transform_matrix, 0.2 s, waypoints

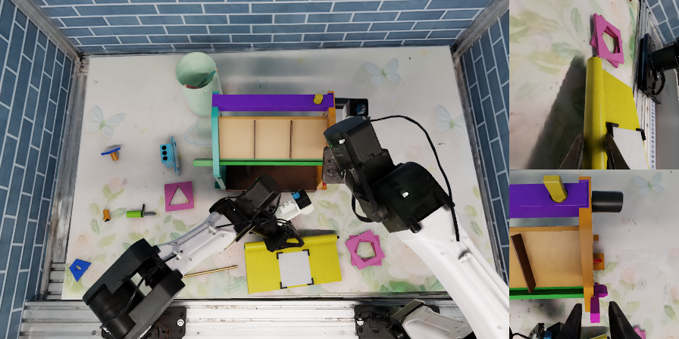R 353 -145 245, 54 -1 -84, -2 -100 -1, 25. L 191 -71 49, -32 -75 -58, -70 -23 68, 20. Camera 154 18 868, 26 2 -97, -1 -100 -2
right matrix: 0.840 -0.021 0.542 0.353 -0.021 -1.000 -0.006 -0.145 0.542 -0.006 -0.841 0.245; gripper: 0.025
left matrix: 0.640 -0.698 -0.321 0.191 -0.623 -0.227 -0.748 -0.071 0.450 0.679 -0.580 0.049; gripper: 0.020

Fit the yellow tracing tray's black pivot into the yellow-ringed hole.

right matrix: 0.841 -0.019 0.540 0.353 -0.019 -1.000 -0.005 -0.145 0.540 -0.006 -0.842 0.245; gripper: 0.026
left matrix: 0.641 -0.691 -0.335 0.189 -0.618 -0.206 -0.759 -0.073 0.455 0.693 -0.559 0.069; gripper: 0.000
